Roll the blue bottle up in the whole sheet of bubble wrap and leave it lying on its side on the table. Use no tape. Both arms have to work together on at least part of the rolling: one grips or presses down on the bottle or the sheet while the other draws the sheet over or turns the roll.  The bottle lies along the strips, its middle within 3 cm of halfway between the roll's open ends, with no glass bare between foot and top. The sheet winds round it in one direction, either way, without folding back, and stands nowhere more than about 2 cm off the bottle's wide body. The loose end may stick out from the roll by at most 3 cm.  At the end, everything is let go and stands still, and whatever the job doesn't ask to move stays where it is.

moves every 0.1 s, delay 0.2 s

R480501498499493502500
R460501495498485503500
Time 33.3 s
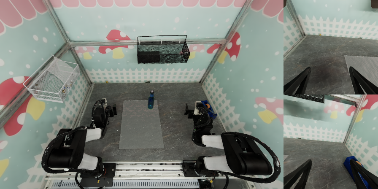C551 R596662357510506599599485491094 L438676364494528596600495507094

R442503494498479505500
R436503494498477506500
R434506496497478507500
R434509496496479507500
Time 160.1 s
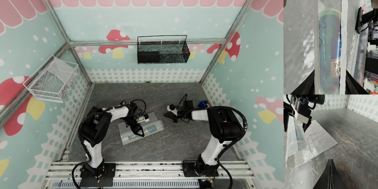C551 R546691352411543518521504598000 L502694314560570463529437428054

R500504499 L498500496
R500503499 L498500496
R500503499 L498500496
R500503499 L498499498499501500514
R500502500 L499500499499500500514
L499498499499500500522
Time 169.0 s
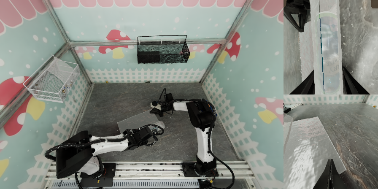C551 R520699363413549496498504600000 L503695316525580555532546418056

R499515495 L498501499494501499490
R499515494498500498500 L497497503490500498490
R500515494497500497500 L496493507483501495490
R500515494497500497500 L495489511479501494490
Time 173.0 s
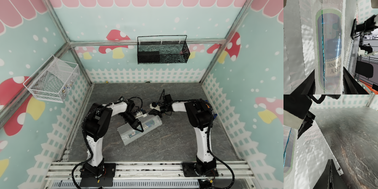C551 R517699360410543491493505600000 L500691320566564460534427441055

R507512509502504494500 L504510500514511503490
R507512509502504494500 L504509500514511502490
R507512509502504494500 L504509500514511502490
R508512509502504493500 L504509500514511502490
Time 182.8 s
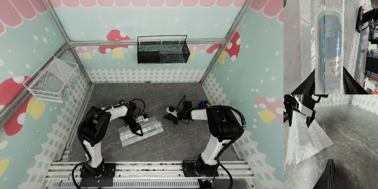C551 R546693349412545513517506598000 L500694315560571463528438427054

R501498503 L498500497
R501499502 L499500498
L499500498
L499500498
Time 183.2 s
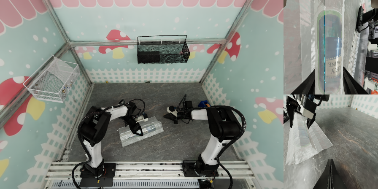C551 R546692350411543514517504598000 L500694315560571463529438427054

L499500499
L499500499
L498500499
L499500499
L499500499
L499500498
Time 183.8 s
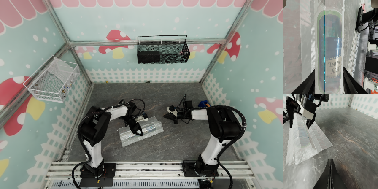C551 R546692350411543514517504598000 L500694315560571463529438427054

hold
L499500499499500500514
L499500499499500500514
L499498499499501500522
L499499501501501501513
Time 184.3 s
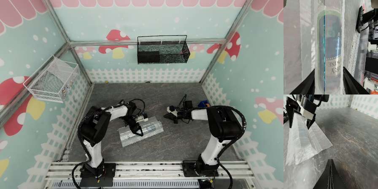C551 R546692350411543514517504598000 L500693315560570462529437428061

L498499503502501501518
L497499505504501502512
L495496510505501502509
L494494515506502503500
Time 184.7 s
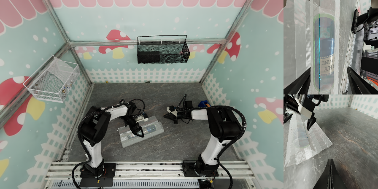C551 R546692350411543514517504598000 L501691313562567459528433432085

L493489518506502503500
L493484518505502501500
L496479511509502501500
L498476504513502502500
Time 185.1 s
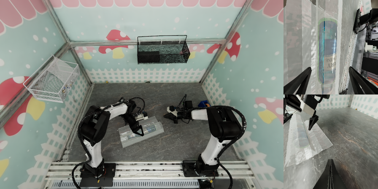C551 R546692350411543514517504598000 L499690317559571461531436430091

L501476501521502505500
L504472500529502507500
L506479500533502508500
L506487503534501508500
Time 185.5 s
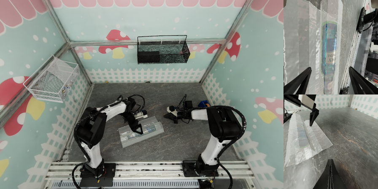C551 R546692350411543514517504598000 L497686318554578469534446423091

L505494504534499509500
L506495506536498509500
L509492505539498508500
L510489505541498508500
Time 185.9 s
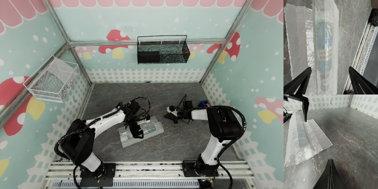C551 R546692350411543514517504598000 L498684313543590490535474410091

L511488504544498508500
L511487504545497507500
L508486510535496503500
L506483517523494498500
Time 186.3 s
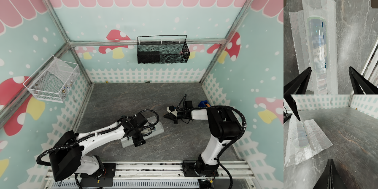C551 R546692350411543514517504598000 L499687307529594520530511405091

L506481522514493494500
L507482517510495493500
L508484513508497493500
L508484511507499493500
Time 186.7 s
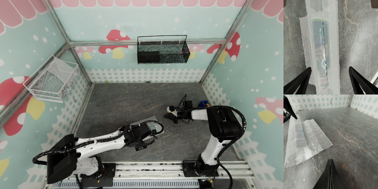C551 R546692350411543514517504598000 L500687308523590538529531409091

L507486508505499494500
L505491505503500496500
L503496502
hold
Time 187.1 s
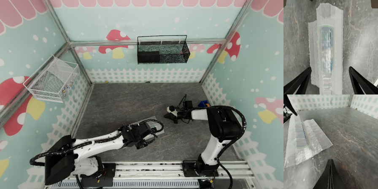C551 R546692350411543514517504598000 L501684310527586543533534412091

hold
hold
L500508500
L500517501500500500500
L499524502
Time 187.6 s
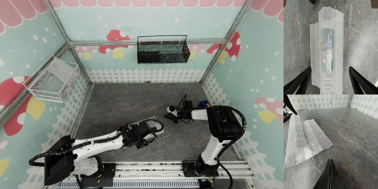C551 R546692350411543514517504598000 L502683311528585544533535412091

L497528502
L499527503
L500526504
L500523504
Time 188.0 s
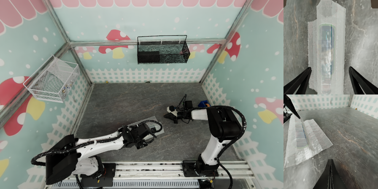C551 R546692350411543514517504598000 L501688312528585545535535413091

L500521504
L500516504502502502489
L500512503504502503489
L499510502506502504481
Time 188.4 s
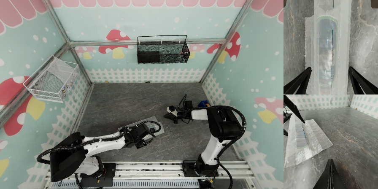C551 R546692350411543514517504598000 L500693314527585546536535413089

L498508502507501505487
L497508502508501506480
L496508502508501506486
L496509501508501507480
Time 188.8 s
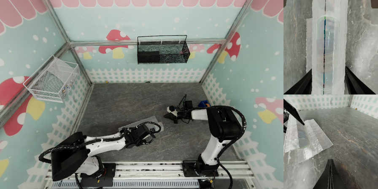C551 R546692350411543514517504598000 L500694315527582550535540415066

L495510500507500507485
L494510500505500507486
L494510499502500506486
L494511499501500505486
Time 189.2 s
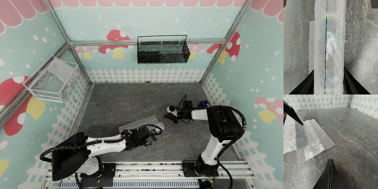C551 R546692350411543514517504598000 L501693316526578557534548419057

L494511498500500505490
L494511498500500505490
L494511497499501505490
L494511496498501504490
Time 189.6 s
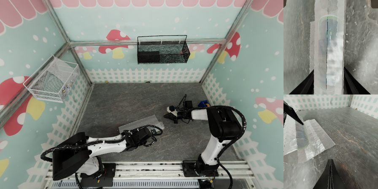C551 R546692350411543514517504598000 L501693316525577559534550420057

L494510495497501504490
L494510494497501504490
L494510494496501504490
L494510494496501503490
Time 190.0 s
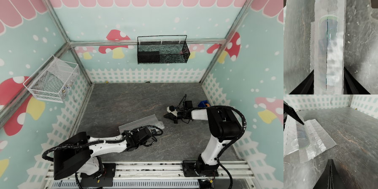C551 R546692350411543514517504598000 L501693317524576560533552421057

L494510494496501503490
L494510493496501503490
L495507495487501500490
L495505497478500496490
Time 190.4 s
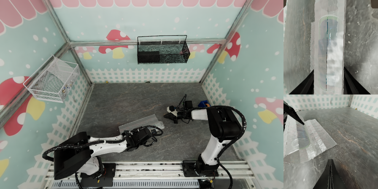C551 R546692350411543514517504598000 L501693317524576561533553422057

L495504498470500492490
L496503496466501491490
L498501493466502491490
L500500490467503491490
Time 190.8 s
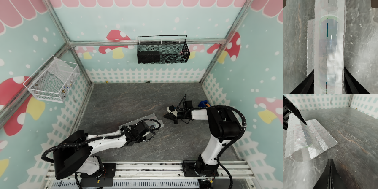C551 R546692350411543514517504598000 L500694320529584546539533414057

L501499489468504490490
L501498488469504490490
L502497487469504489490
L503496487470505489490
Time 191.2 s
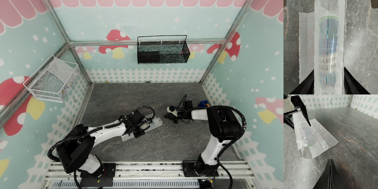C551 R546692350411543514517504598000 L500694322536590525542508410057

L503496487471505488490
L504496486471505488490
L503496486472505488490
L503497486472504488490
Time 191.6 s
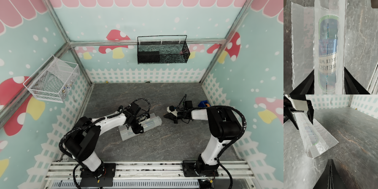C551 R546692350411543514517504598000 L499693324546589502542480411057

L503497486473504488490
L503498485473504488490
L502500485473504489490
L501502485473504490490
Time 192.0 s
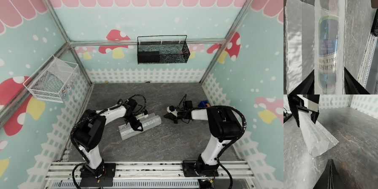C551 R546692350411543514517504598000 L499693325555582483539457419057

L501503484480504493490
L500504483486503497490
L499504483492504500490
L498505486494503502490
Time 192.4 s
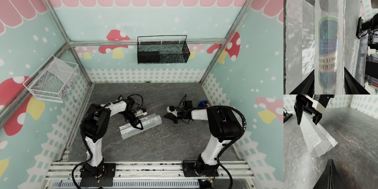C551 R546692350411543514517504598000 L500692325564569467532437429057

L497505488495503502490
L497505489496503502490
L497505490497503503490
L497505492497502503490
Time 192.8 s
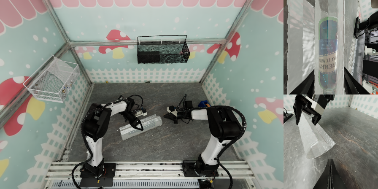C551 R546692350411543514517504598000 L500692324565567464530434431057

L497505492497502503490
L498505493498502503490
L498505494498501503490
L498504495498501503490
